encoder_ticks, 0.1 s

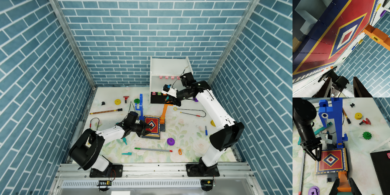R joints 19 101 108 -70 -39 -52, 342 -75 282, 13 71 -69, 99 -17 1, 16. L joints -33 86 37 6 40 -94, 239 21 90, 12 -84 -53, 63 -35 70, 36. Camera -122 58 892, 63 -1 -78, -1 -100 0
2266,3192,3279,1247,1605,1459,16,1674,3029,2465,2119,2500,980,36

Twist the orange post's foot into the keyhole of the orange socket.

2294,3144,3215,1336,1681,1601,0,1674,3029,2465,2119,2500,980,36
